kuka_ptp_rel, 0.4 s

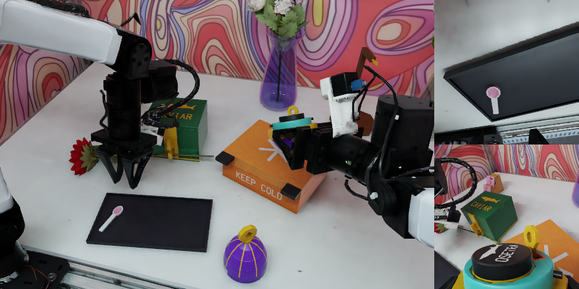R joints 17 49 20 12 -32 5, 262 -135 189, 63 74 -24, 69 -68 -25, 80. L joints -32 97 67 -76 8 -18, 183 162 79, -31 1 -95, -17 -98 5, 33. Camera -243 -130 566, 74 20 -64, 26 -97 0

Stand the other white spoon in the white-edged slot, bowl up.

R: GRIP(39.6)
L: PTP_REL {A1 0.26, A2 0.28, A3 -0.35, A4 -0.09, A5 -0.20, A6 0.22}
L: GRIP(33.7)
